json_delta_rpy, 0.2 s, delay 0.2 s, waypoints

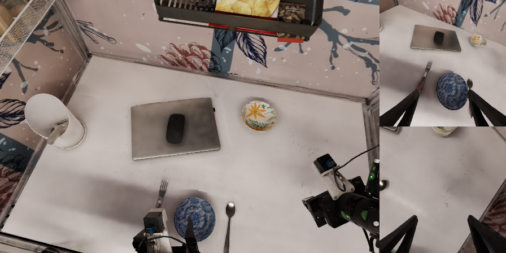R 316 -309 153, 38 11 -92, 57 -81 14, 86. L 168 48 153, 79 5 -60, 22 -95 21, 84. Camera 148 0 758, 42 9 -90, 21 -98 0

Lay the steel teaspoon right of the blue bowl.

{"right": {"position": {"x": -0.4, "y": -0.4, "z": 0.1}, "rotation": {"roll": -0.3, "pitch": -0.2, "yaw": 0.3}, "grip": 1.00}, "left": {"position": {"x": 23.1, "y": 71.0, "z": 11.7}, "rotation": {"roll": 3.2, "pitch": 2.9, "yaw": 2.0}, "grip": 1.00}}
